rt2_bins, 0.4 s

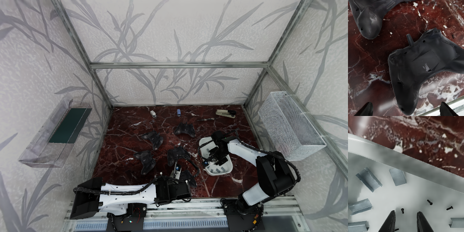R 246 -198 29, -1 11 -99, 87 49 5, 24. L 105 59 91, 45 -17 -88, -38 -92 -1, 76. Camera -82 64 912, 62 -2 -79, -2 -100 0

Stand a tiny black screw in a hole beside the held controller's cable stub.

0 128 128 127 128 128 131 188 128 128 128 128 128 128 45
